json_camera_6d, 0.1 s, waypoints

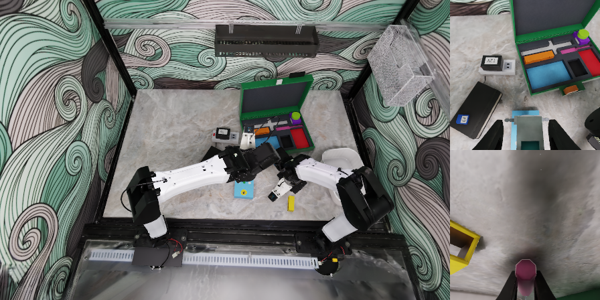R 281 139 1002, 26 30 92, -62 -67 40, 17. L 79 1 851, 9 -33 94, 99 7 -7, 45. Camera 956, -1 -51 -86
{"right": {"position": [0.281, 0.139, 1.002], "rotation": [-0.737, 0.676, -0.010, -0.623, -0.672, 0.401], "gripper": 0.017}, "left": {"position": [0.079, 0.001, 0.851], "rotation": [0.045, -0.942, -0.333, 0.995, 0.073, -0.073], "gripper": 0.045}}

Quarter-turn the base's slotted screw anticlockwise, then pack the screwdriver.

{"right": {"position": [0.281, 0.139, 1.002], "rotation": [-0.738, 0.675, -0.012, -0.621, -0.673, 0.402], "gripper": 0.005}, "left": {"position": [0.079, 0.013, 0.832], "rotation": [0.054, -0.944, -0.327, 0.994, 0.081, -0.069], "gripper": 0.046}}
